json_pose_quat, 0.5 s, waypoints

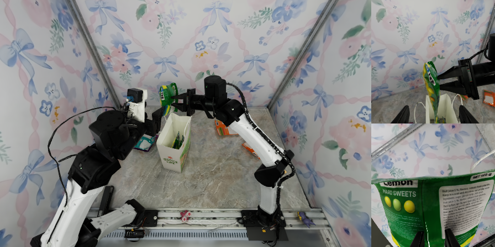R 358 127 441, 31 93 -20, -55 0 -83, 24. L 250 183 510, 93 -35 -11, -35 -94 0, 62. Camera -116 78 887, 62 -1 -78, 0 -100 1
{"right": {"position": [0.358, 0.127, 0.441], "rotation": [0.629, -0.702, 0.326, 0.073], "gripper": 0.024}, "left": {"position": [0.250, 0.183, 0.510], "rotation": [0.119, 0.733, -0.135, 0.656], "gripper": 0.062}}

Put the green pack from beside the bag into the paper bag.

{"right": {"position": [0.358, 0.124, 0.483], "rotation": [0.679, -0.672, 0.294, 0.043], "gripper": 0.021}}
